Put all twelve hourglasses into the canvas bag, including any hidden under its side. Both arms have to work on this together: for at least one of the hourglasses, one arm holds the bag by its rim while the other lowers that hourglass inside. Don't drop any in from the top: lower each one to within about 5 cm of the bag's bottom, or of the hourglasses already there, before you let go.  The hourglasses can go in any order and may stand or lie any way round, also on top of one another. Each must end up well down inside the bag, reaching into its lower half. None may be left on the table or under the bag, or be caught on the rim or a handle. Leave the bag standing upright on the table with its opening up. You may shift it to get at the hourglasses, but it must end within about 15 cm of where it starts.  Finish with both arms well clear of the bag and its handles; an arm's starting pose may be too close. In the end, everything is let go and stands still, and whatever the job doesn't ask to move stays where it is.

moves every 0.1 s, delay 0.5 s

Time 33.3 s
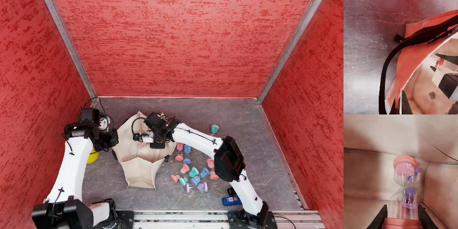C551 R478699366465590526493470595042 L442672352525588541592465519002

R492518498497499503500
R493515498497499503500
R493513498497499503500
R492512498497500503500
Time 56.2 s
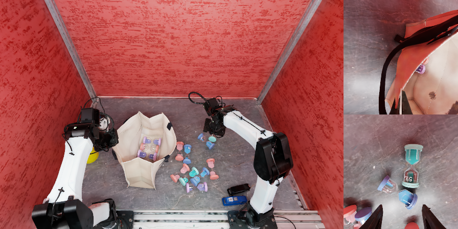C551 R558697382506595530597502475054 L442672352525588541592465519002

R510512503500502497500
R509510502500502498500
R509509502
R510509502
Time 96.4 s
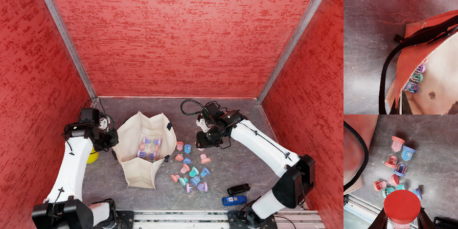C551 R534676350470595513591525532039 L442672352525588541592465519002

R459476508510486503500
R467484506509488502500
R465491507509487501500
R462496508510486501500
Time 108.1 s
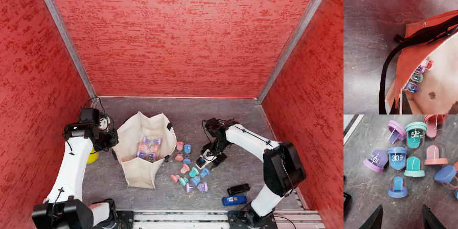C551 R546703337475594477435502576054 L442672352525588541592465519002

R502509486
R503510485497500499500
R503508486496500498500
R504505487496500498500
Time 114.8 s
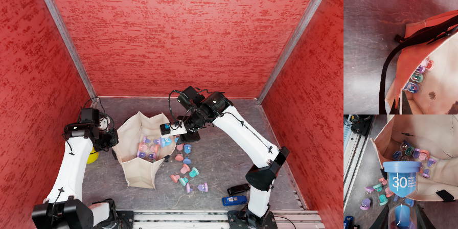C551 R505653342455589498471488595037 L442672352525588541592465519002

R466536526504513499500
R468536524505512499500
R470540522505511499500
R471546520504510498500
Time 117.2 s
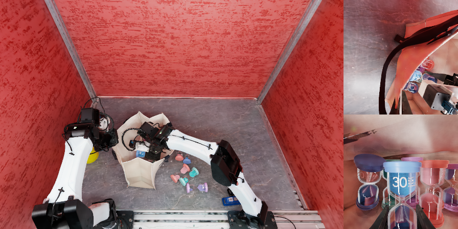C551 R476704349470595511511492599037 L442672352525588541592465519002

R498517507504501499500
R497514507505501499500
R497513507505501499500
R497512505504501499500
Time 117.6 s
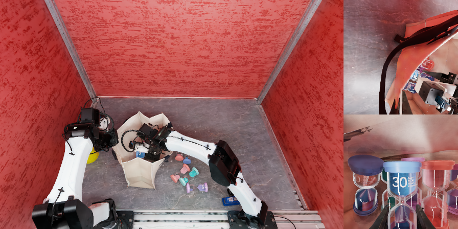C551 R475706349470595511512492599037 L442672352525588541592465519002

R498510503
R499506502
R501504501500501499506
R502504501
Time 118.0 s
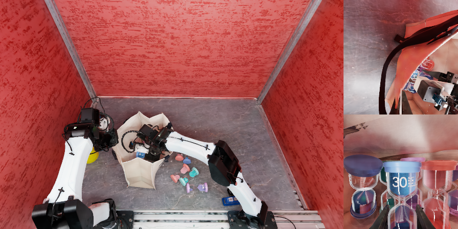C551 R475708350470595513513491599037 L442672352525588541592465519002

R502504500
R502503500
R501503500
R501503500
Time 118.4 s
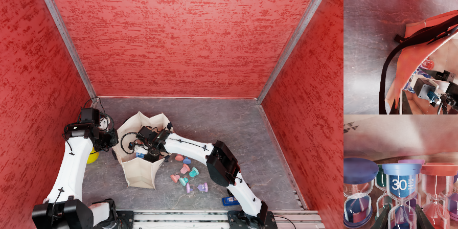C551 R474709351470594516513488598035 L442672352525588541592465519002

R501503500
R501503500
R502503500
R502503500
R502503500
R502502499500499499514
R503501499500499499514
R504493500500499500509
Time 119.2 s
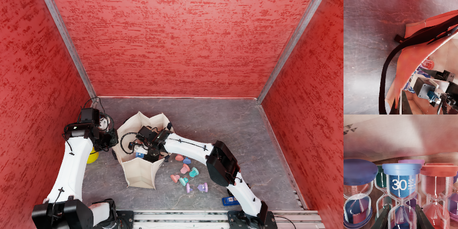C551 R474709351470594516513488598035 L442672352525588541592465519002

R505484501
R508468502499499501500
R509452503498498503500
R513430507499498505500
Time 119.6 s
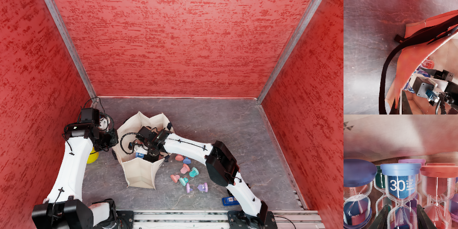C551 R474710351471594516514488598044 L442672352525588541592465519002

R515414510499498508500
R513426505500497507500
R518420498500496508500
R524417491500495508500
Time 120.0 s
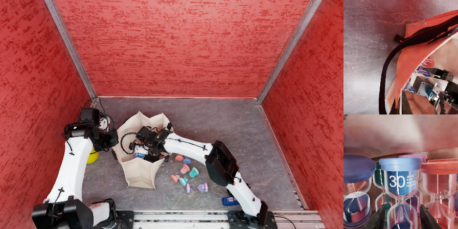C551 R476710351473595514514489599048 L442672352525588541592465519002

R518426489500495508500
R524417486501495510500
R520434487502495509500
R529429485501495509500
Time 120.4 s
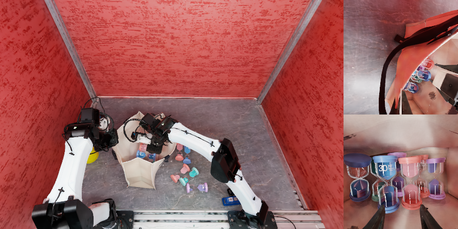C551 R479696356472595513516492598048 L442672352525588541592465519002

R537429480501494509500
R531439481501495508500
R538438477501494508500
R539453472500493507506
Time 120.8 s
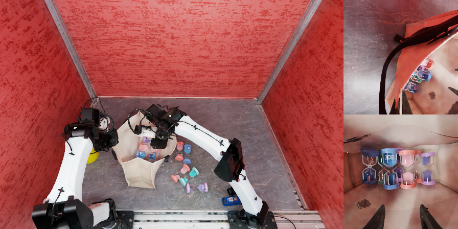C551 R485683355470595510514494599048 L442672352525588541592465519002

R544466468499492505506
R541471469500493505500
R536477471501493506500
R533484471502492507500
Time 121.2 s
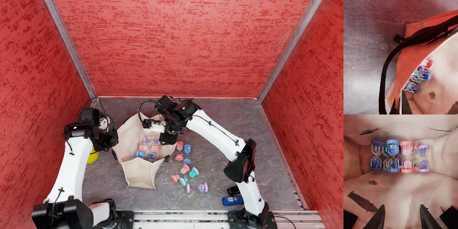C551 R494670353467594508513496599048 L442672352525588541592465519002

R531489472502492507500
R528493475503493507500
R525495476504493508500
R523498477504493508500
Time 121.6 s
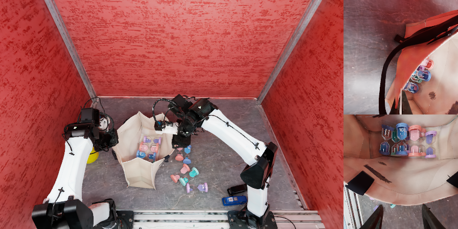C551 R507666346468595503509500600054 L442672352525588541592465519002

R522501478504493508500
R520504479505493508500
R518505479504494508500
R517508479504494508500
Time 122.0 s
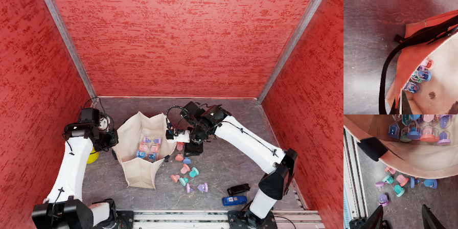C551 R519670338471596498506503600054 L442672352525588541592465519002

R516509481504494508500
R514510482505494507500
R513513482505494507500
R511516483505495507500
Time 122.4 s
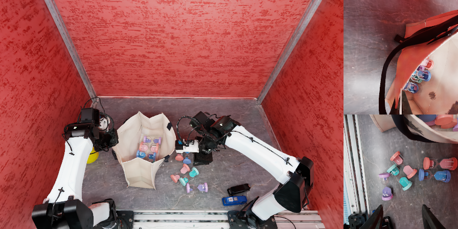C551 R528677331472596496502505600054 L442672352525588541592465519002

R510516484505495507500
R507518486505495507500
R504518489505495508500
R501518490505496508500
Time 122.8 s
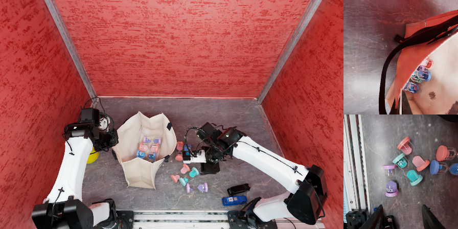C551 R535686324473596494499506600054 L442672352525588541592465519002

R498509494505496508500
R492505498506497508500
R488502501506497509500
R488503500505497508500
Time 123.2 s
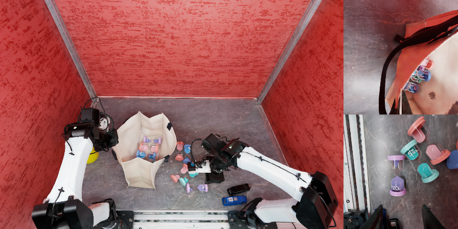C551 R541697318475596493497507600054 L442672352525588541592465519002

R489502500504498507500
R489501500504498506500
R490501500503498506500
R491501499503499505500
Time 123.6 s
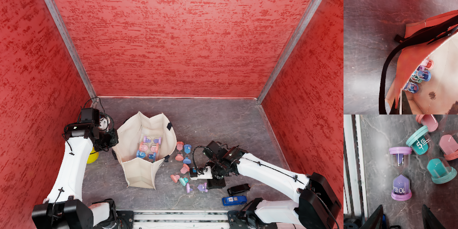C551 R543705316474596493496506600054 L442672352525588541592465519002

R492501499502499505500
R493501499502499505500
R494498499502499505500
R494495499503499505500
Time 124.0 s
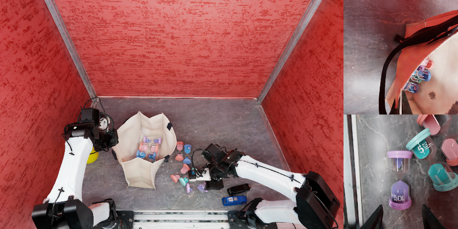C551 R542708316473596494494504600054 L442672352525588541592465519002

R494493499503499505500
R495493499502499505500
R496493499502499504500
R496493498502499504500
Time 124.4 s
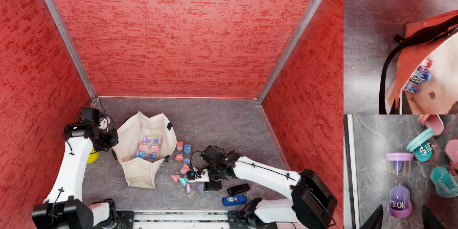C551 R541711316472596494494504600054 L442672352525588541592465519002

R497493498502499504500
R497493498501499503500
R497495499
R498498499
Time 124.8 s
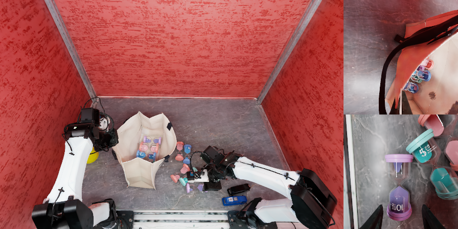C551 R540711316472596495494504600054 L442672352525588541592465519002

R498498499
R499498500
hold
hold
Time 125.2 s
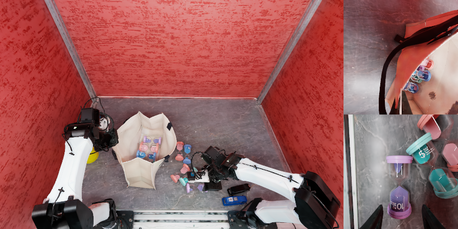C551 R540710316470595496493502600054 L442672352525588541592465519002

hold
hold
R499499501
R499499502
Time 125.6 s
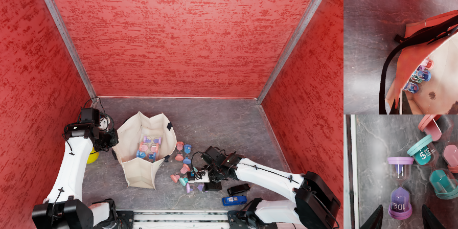C551 R540710316469595496493502600054 L442672352525588541592465519002

hold
hold
hold
hold
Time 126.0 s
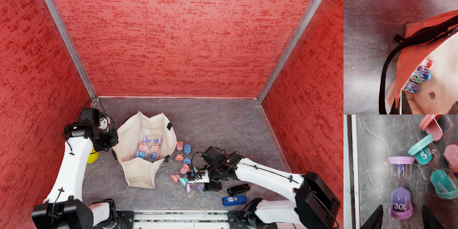C551 R540710315469595495493503600054 L442672352525588541592465519002

hold
R494514499501501501500
R488527498
R487534497501502501500
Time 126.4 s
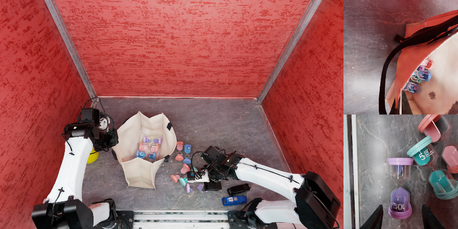C551 R539709316469595496493502600054 L442672352525588541592465519002

R490534498
R492522503502503502495
R493514505503503502495
R496510504503503501492
R499510501502502500492
R502511499501502499492
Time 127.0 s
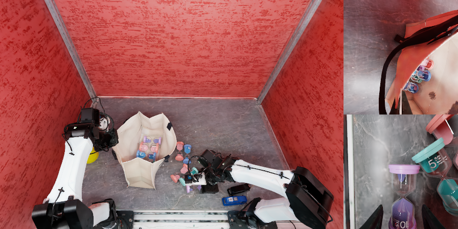C551 R537716314469595494492504600054 L442672352525588541592465519002

R504511499500502498492
R507500498500502498492
R510490498500502498492
R511474499501502498492
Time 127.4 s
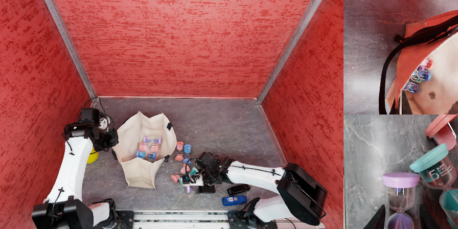C551 R534719315466594496493502600045 L442672352525588541592465519002

R510460501501501499495
R504446506503502500495
R502440507503502500506
R502446505502502498500
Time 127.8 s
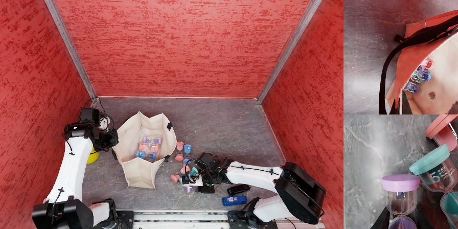C551 R534720315466594496493502600035 L442672352525588541592465519002

R503454504502502497500
R507476501501502496500
R509491498500502496500
R509500498500502496500
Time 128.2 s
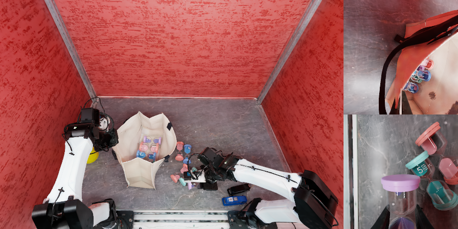C551 R534706316464593498494500600035 L442672352525588541592465519002

R507500500501502497500
R504499502
R502498503
R501498503
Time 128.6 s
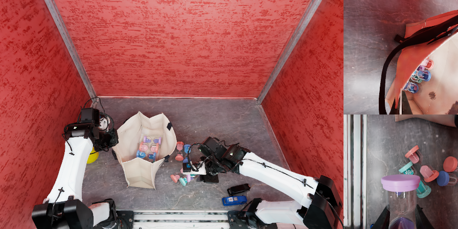C551 R532692318463593500494497600035 L442672352525588541592465519002

R501498502
R500499502
hold
hold
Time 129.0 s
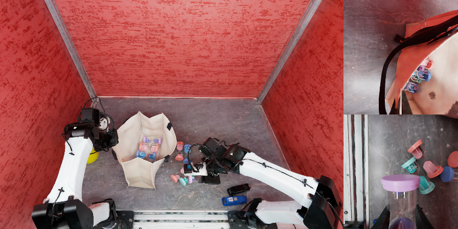C551 R534693317466594499495499600035 L442672352525588541592465519002

hold
R494487504501500501500
R489475507503500502500
R480455513505501503500
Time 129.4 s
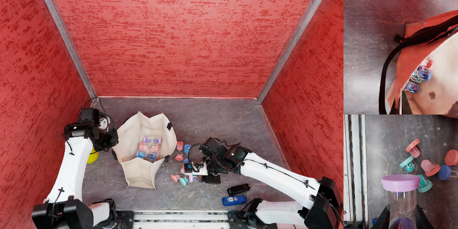C551 R534692318466594501496497600035 L442672352525588541592465519002

R476446515506501503500
R473444516505502501500
R474447516505503500500
R471454519505504499500
R468459522505505498500
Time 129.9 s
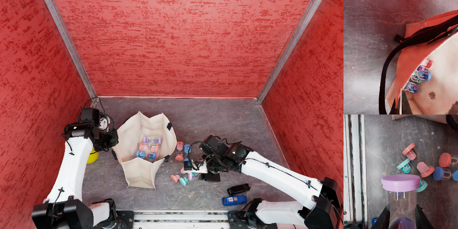C551 R532686320464593505497494600035 L442672352525588541592465519002

R468473523505506497500
R468484523504506497500
R474495520503505497500
R472501522503505497500
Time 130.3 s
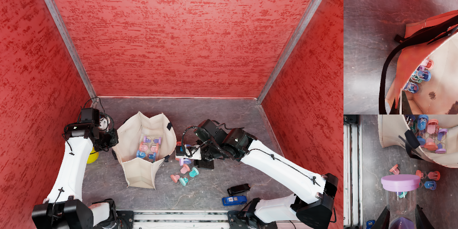C551 R521665327457589514499484599035 L442672352525588541592465519002

R469504524504505498500
R468505524504504498500
R467512525504504498500
R467517527505504498500
